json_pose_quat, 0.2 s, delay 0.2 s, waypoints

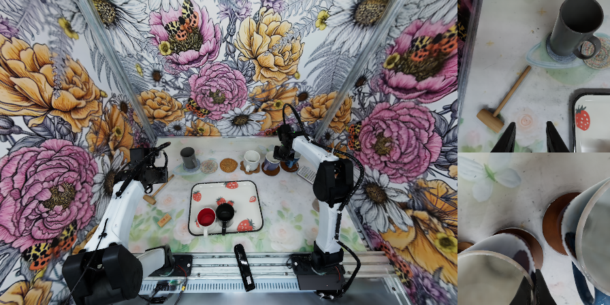R 480 -243 92, 28 -9 -96, -30 -95 0, 6. L 325 357 181, 56 4 -83, 8 -100 0, 32. Camera -65 58 794, 65 -1 -76, -1 -100 0
{"right": {"position": [0.480, -0.243, 0.092], "rotation": [0.023, 0.978, -0.148, 0.146], "gripper": 0.006}, "left": {"position": [0.325, 0.357, 0.181], "rotation": [0.010, -0.955, -0.039, -0.295], "gripper": 0.032}}

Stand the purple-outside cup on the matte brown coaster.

{"right": {"position": [0.473, -0.244, 0.091], "rotation": [0.022, 0.978, -0.149, 0.147], "gripper": 0.000}, "left": {"position": [0.324, 0.357, 0.180], "rotation": [0.014, -0.955, -0.039, -0.295]}}
